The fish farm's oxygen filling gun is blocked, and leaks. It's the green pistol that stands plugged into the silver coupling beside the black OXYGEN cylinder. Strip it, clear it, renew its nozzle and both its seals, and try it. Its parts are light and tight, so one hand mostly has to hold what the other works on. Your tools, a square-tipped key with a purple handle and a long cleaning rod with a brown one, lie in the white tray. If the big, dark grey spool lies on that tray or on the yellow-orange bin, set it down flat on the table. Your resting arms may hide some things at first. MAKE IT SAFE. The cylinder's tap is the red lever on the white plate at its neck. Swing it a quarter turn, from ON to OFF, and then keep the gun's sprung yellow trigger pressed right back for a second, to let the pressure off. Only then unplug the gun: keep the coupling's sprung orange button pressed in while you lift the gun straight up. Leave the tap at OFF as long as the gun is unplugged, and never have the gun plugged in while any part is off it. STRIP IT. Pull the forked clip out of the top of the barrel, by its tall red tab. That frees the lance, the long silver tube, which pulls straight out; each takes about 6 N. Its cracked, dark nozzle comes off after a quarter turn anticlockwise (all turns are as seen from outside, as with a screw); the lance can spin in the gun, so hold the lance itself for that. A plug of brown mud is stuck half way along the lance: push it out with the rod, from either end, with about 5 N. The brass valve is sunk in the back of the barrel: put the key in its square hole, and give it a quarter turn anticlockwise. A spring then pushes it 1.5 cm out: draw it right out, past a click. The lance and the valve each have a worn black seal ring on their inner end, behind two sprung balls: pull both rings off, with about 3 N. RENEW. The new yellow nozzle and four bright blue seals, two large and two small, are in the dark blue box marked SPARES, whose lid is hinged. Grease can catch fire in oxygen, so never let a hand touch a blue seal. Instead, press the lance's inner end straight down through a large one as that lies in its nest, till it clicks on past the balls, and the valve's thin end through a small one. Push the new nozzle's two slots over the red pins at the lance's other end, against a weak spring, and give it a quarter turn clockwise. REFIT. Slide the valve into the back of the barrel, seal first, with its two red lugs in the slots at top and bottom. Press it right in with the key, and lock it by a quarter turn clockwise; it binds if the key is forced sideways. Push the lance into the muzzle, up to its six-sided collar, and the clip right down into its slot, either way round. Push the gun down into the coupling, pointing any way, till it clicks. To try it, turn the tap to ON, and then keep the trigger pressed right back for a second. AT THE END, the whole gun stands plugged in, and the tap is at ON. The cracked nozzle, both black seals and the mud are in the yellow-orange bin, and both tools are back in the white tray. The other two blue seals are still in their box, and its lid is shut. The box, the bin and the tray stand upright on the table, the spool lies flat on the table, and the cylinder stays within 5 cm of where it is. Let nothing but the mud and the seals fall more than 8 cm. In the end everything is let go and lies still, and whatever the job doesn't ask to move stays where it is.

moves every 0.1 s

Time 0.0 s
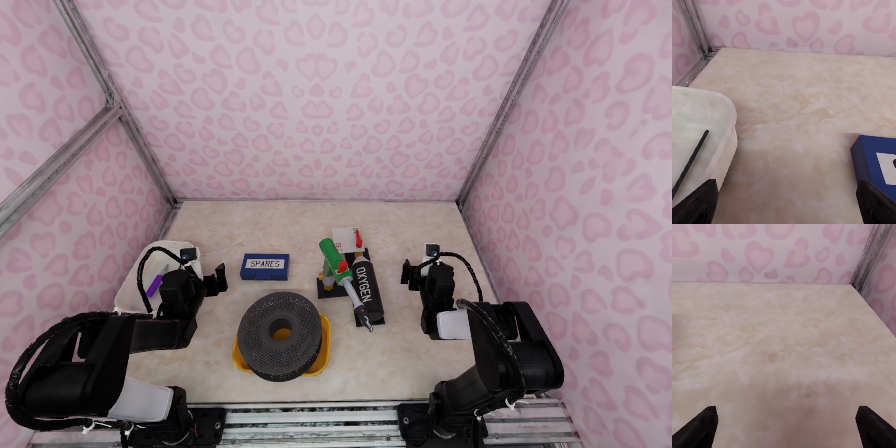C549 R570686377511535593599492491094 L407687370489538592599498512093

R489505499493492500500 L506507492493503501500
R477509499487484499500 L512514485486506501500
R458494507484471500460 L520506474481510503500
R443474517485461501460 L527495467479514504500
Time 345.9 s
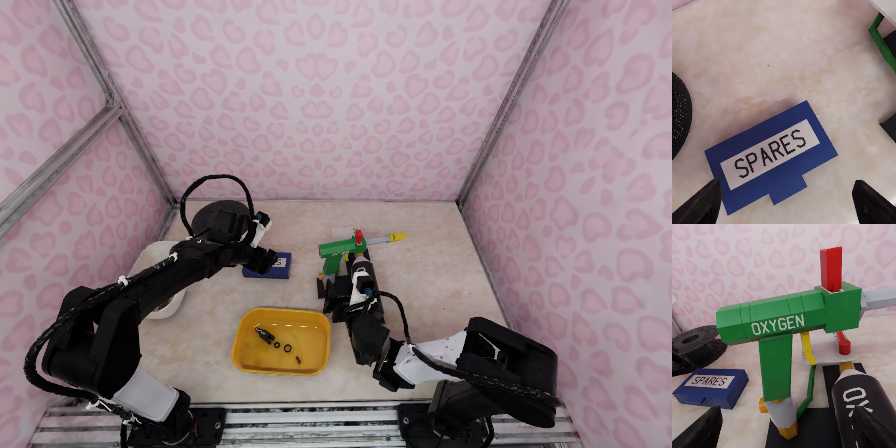C549 R509667349477508597596520521088 L450679377530577556588501452088

done
